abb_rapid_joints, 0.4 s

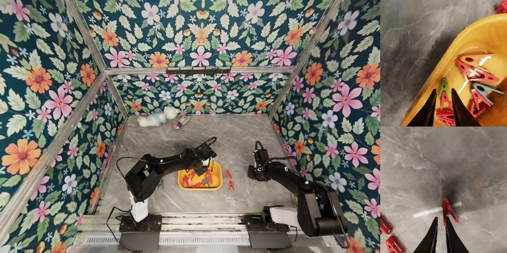R joints 4 75 32 -32 4 20, 234 -303 32, 25 -6 -97, -29 -96 -2, 15. L joints -51 107 70 -35 -6 9, 272 8 55, 26 -16 -95, -83 -53 -14, 26. Camera -109 54 904, 63 1 -77, 0 -100 -1
T_ROB_R: MoveAbsJ [4.0,75.0,31.9,-32.4,4.3,20.4], vmax, fine, tool0;
T_ROB_R: g_MoveTo 14.6;
T_ROB_L: MoveAbsJ [-50.9,106.9,69.7,-35.0,-5.5,9.3], vmax, fine, tool0;
T_ROB_L: g_MoveTo 25.9;

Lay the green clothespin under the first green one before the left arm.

T_ROB_R: MoveAbsJ [2.3,67.0,35.5,-41.7,3.8,19.1], vmax, fine, tool0;
T_ROB_R: g_MoveTo 13.2;
T_ROB_L: MoveAbsJ [-50.9,106.9,69.7,-35.1,-5.5,9.3], vmax, fine, tool0;
T_ROB_L: g_MoveTo 27.0;
